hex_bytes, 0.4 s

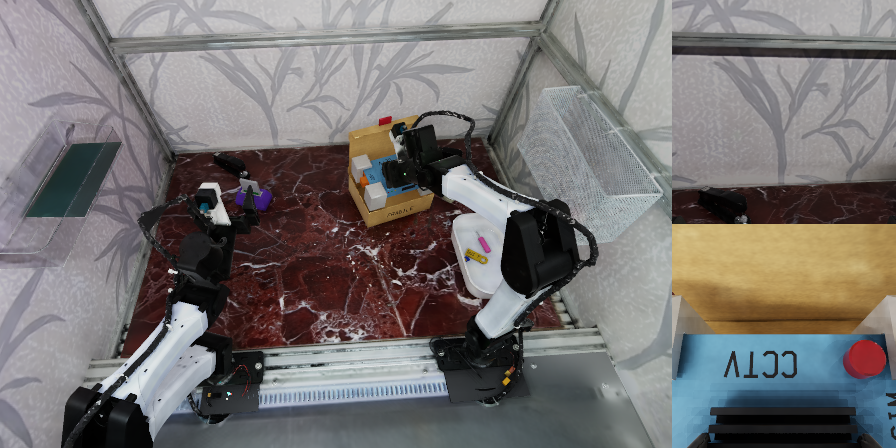R 152 689 654, -22 67 71, 95 -3 32, 64. L -242 582 490, 2 -15 99, 100 -1 -2, 89. Camera 872, -1 82 57, 100 2 0

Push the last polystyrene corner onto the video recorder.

86B8E88DE7E07FF810C2D8008008008008008000B9
